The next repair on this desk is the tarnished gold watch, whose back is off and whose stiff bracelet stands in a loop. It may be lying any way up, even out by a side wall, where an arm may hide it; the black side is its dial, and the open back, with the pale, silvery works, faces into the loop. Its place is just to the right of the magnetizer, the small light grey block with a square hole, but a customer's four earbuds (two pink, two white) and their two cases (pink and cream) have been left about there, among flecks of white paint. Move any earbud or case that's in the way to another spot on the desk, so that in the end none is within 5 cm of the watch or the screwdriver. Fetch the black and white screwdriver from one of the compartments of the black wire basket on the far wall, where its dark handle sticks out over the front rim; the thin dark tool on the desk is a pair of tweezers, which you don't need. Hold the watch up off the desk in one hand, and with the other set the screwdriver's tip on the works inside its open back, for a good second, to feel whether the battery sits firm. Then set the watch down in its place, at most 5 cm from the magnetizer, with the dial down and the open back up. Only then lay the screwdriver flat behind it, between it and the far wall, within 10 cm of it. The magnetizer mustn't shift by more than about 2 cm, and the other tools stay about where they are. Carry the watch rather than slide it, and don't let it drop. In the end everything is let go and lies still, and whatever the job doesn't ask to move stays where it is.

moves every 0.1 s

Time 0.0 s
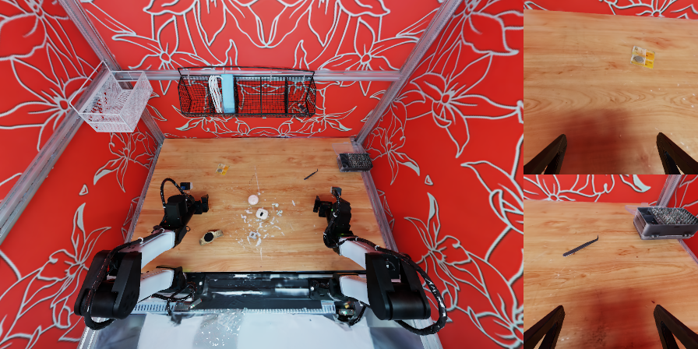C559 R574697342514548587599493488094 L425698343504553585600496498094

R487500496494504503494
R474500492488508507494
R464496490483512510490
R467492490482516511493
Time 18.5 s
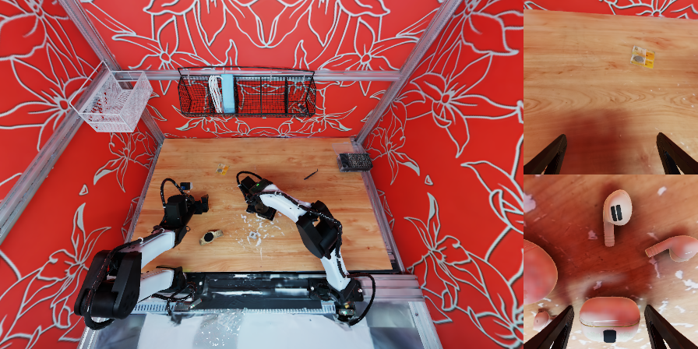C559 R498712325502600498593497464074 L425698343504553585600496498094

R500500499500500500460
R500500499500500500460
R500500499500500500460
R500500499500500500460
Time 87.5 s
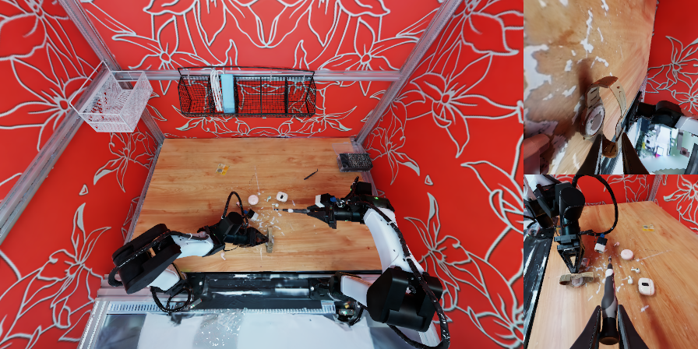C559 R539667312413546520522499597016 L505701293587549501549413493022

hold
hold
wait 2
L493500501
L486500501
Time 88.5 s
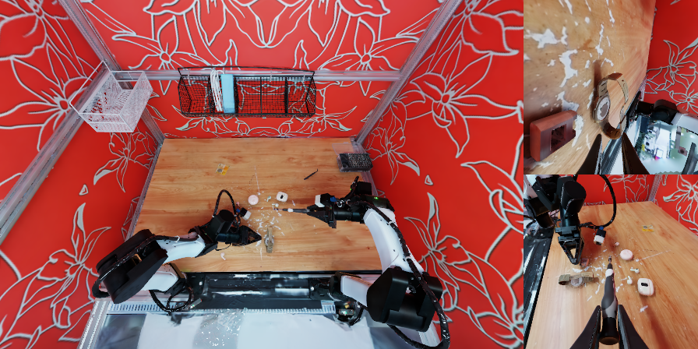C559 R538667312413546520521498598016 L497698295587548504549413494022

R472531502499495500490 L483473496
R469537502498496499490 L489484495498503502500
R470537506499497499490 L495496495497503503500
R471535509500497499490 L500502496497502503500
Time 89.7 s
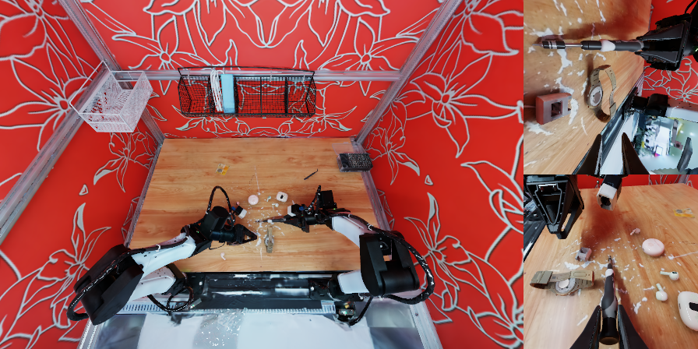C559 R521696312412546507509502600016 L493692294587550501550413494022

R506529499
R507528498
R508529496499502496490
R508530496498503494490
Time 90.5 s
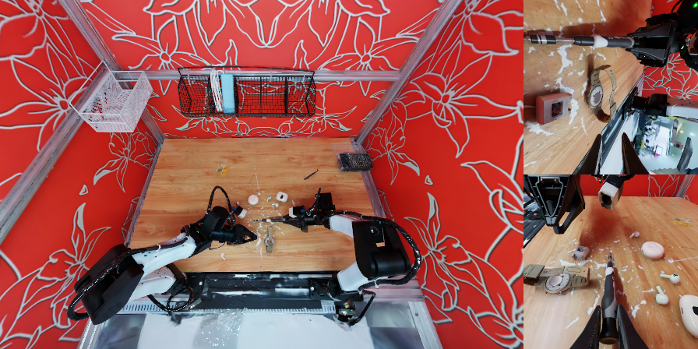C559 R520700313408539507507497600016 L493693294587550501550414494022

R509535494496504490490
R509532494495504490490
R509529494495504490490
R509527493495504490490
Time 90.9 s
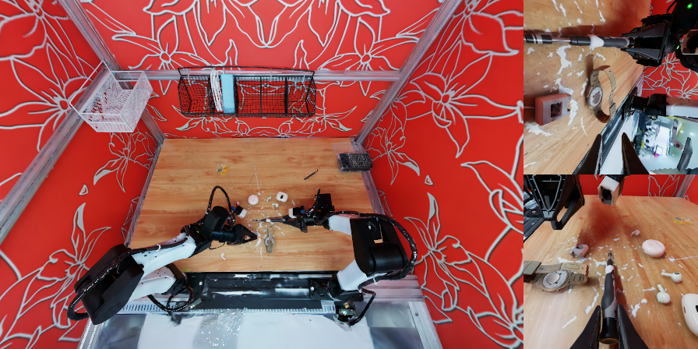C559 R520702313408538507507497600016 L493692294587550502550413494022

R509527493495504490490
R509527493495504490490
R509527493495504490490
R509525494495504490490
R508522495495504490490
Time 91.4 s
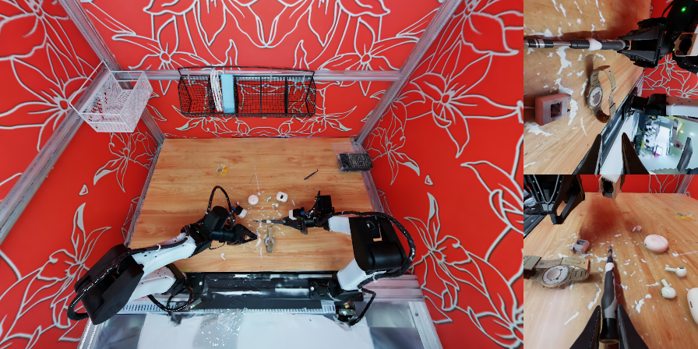C559 R521704312408539508508498600017 L493692294587550502550413494022

R507518497497503491490
R506514500498503492490
R505510501498502493490
R504507501499502495490
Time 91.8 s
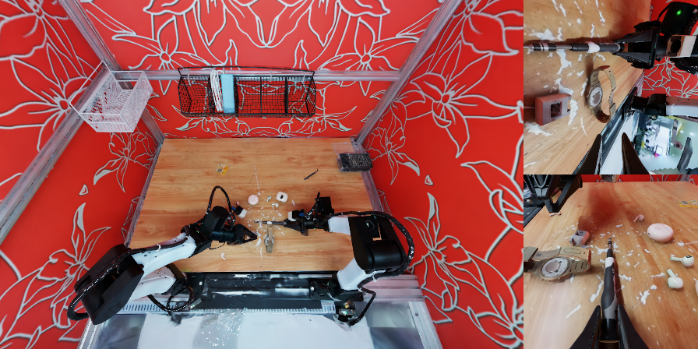C559 R522707311411544508509500600017 L493692294587550502550413494022

R502504502500501497490
R501502502
R501501502
R501501502
R501501502
R501501502
R501501502
R501501502
R501501502
R501501502
R501501502
R501501502
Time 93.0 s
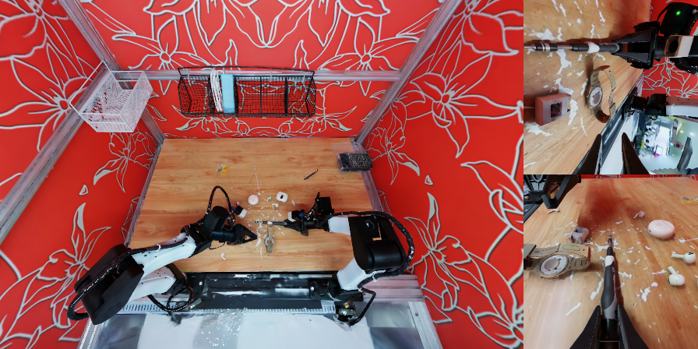C559 R523708311411545508509500600017 L493692294587550502550413494022

R501501502500501499518
R501501502500501499518
R499498502500500501515
R498497498
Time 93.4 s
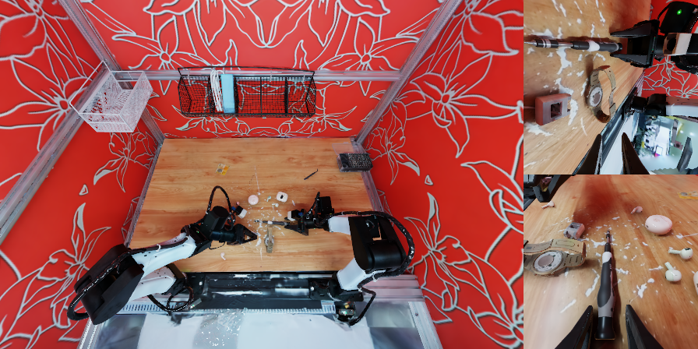C559 R523709312413548510511499599033 L493692294587550502550413494022

R498497498
R498497498
R501489497
R504482497
R507475497
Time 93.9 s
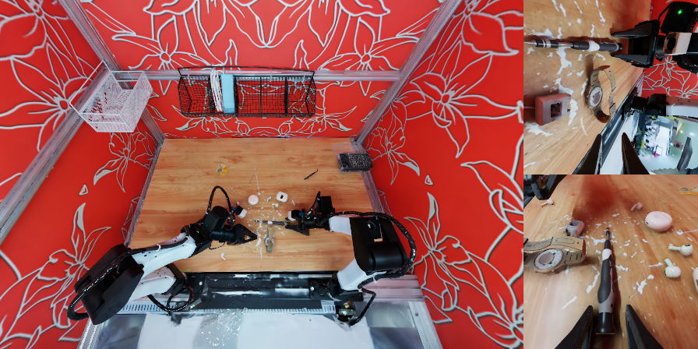C559 R525709312415551510512500599033 L493692294587550502550413494022

R506467497501498504500
R506454497501497508500
R505440497503497511500
R504427499505496515500
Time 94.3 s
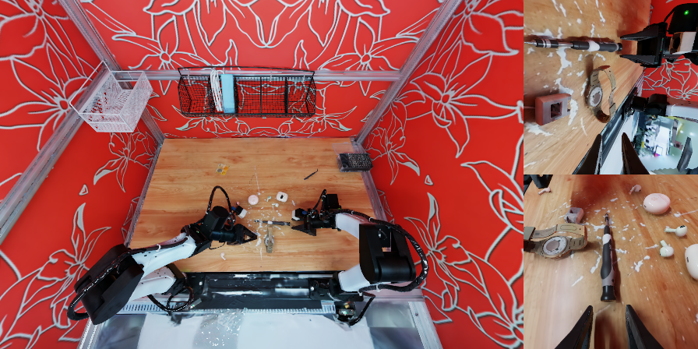C559 R532706311421561509514503599033 L493692294587550502550413494022

R503419500507495517500
R496432499506495518500
R489448498506496519500
R484460497505496519500
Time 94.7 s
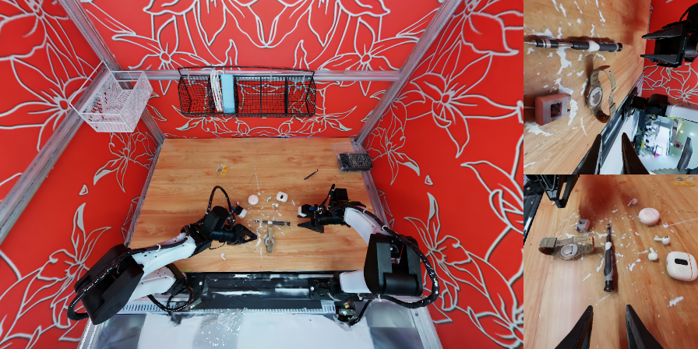C559 R536696310421561507512504599033 L493692294587550502550413494022

R484462502507497519500
R484462505509498519500
R485462508510499518500
R485463509509499518500
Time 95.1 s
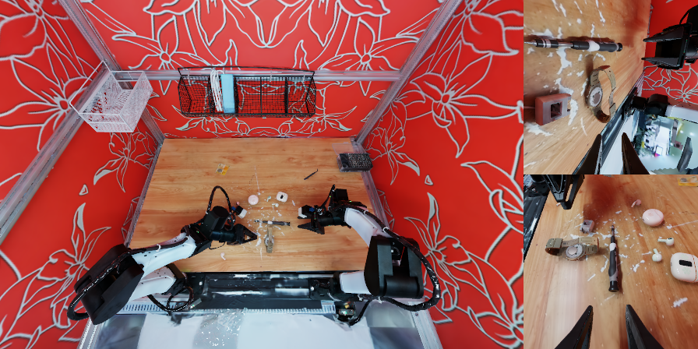C559 R536695309421561507511504599033 L493692294587550502550413494022

R485466508508499518500
R485471506505499518500
R487477503503499516500
R489480502503499514500
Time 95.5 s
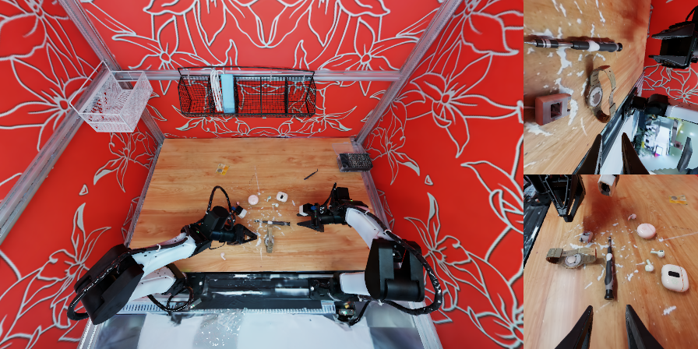C559 R534691311417556509511501599033 L493692294587550502550413494022

R490483502502499512500
R492486501502499510500
R494489501501499508500
R496493500501500505500
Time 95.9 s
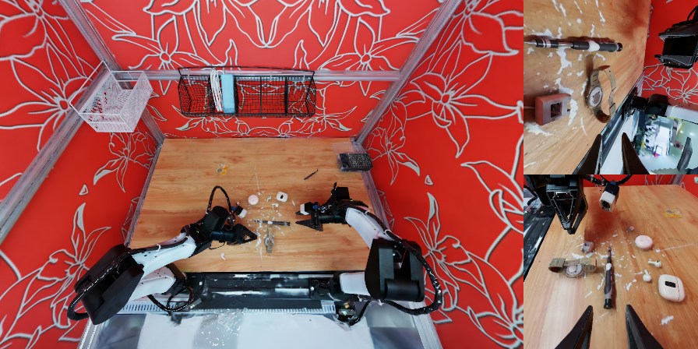C559 R532688311413549509510499599033 L493692294587550502550413494022

R498496500500500503500
hold
hold
R500502499
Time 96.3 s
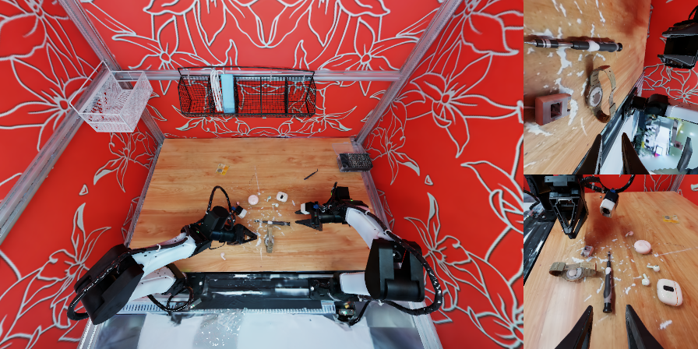C559 R532686312412547509510499600033 L493692294587550502550413494022

R500502499
R500502499
R500502499
R500502499
R501502499
R501502499
R500502499
R500502499
R501502499
R501502499
R500502499
R500502499
R500502499
R501502499
hold
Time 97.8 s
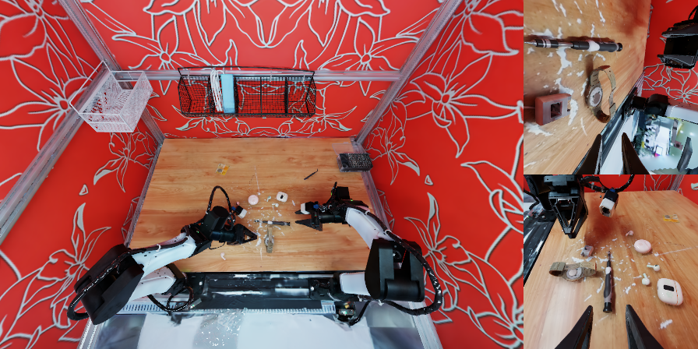C559 R532687311412547509510499599033 L493692294587550502550413494022

hold
hold
hold
hold
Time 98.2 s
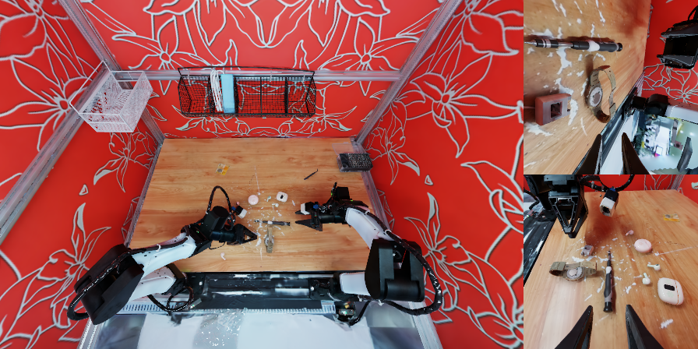C559 R532687311412547509510500599033 L493692294587550502550413494022

done
